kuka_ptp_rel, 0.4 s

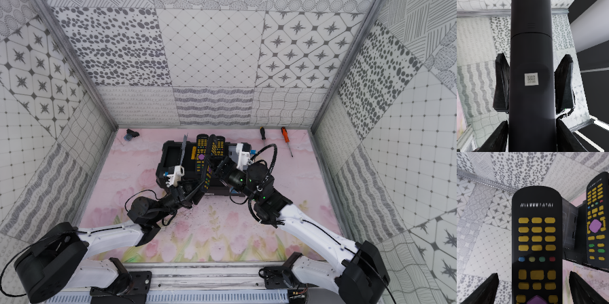R joints 38 68 47 18 -11 69, 301 -24 324, 64 76 -6, 21 -26 -94, 73. L joints -44 79 24 76 23 -91, 235 5 298, 38 -87 33, -21 27 94, 46. Camera -86 -51 896, 60 -4 -80, -3 -100 2

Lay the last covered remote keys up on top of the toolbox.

R: PTP_REL {A1 0.04, A2 -0.02, A3 0.01, A4 -0.05, A5 0.10, A6 -0.04}
R: GRIP(70.4)
L: GRIP(29.9)
